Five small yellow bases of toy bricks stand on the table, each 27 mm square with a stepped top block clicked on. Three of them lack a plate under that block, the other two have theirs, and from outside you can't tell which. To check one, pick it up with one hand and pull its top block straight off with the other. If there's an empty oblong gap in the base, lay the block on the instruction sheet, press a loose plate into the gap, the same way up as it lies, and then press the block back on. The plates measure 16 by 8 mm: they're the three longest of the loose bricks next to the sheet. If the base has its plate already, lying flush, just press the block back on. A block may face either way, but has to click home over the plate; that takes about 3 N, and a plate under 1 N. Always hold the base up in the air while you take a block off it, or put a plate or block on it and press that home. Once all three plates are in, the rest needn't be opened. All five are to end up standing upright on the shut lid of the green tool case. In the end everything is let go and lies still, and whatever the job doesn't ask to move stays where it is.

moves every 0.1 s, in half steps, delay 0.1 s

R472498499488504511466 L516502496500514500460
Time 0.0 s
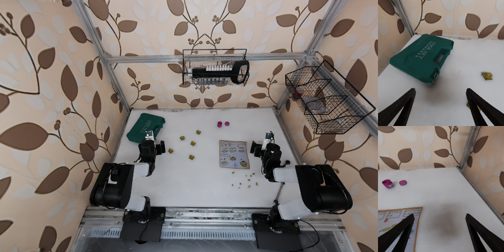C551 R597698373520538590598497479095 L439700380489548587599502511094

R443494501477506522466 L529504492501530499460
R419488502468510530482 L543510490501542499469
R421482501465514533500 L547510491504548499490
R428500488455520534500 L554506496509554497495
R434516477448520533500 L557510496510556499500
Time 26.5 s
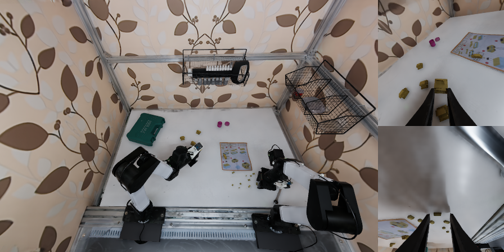C551 R583721321477597503479498402037 L505704367559543568561532427024

R497516508
R497516508
R498516510
R498516507
R500500500500500500500
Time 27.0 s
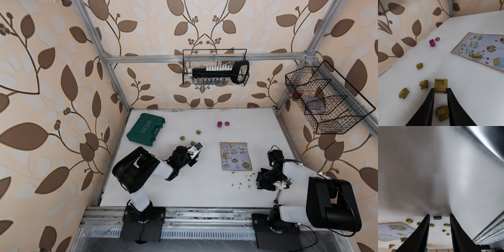C551 R583722321477597503479498402037 L505704367559543568561532427024

hold
R500498500
hold
R500496503
R500492508501500501500
R501494510
R500496511
R500496511
R498496510
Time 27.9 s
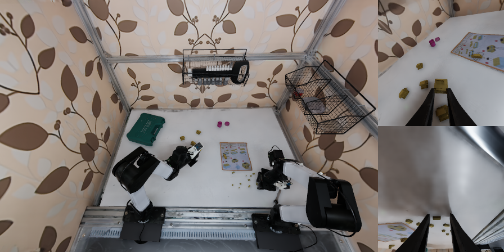C551 R583722321477597503479498402037 L505704367559543568561532427024

R498496510
R498496510
R498496510
R498496510
R498496510
R500498508
R498500504
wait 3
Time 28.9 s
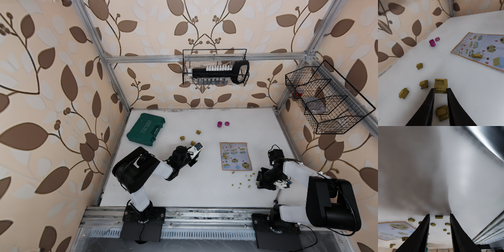C551 R584721322477597503479498402037 L505704367559543568561532427024

hold
R497498503
R496496504
R496498504
R496502501
R497502500
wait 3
R497506500
R497510500
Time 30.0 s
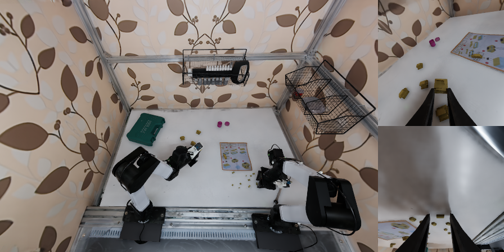C551 R583721323477597504480499402037 L505704367559543568561532427024

R499510499
R499508496
R499506493499500501464
R497506491497500500464
R497506491497500500486
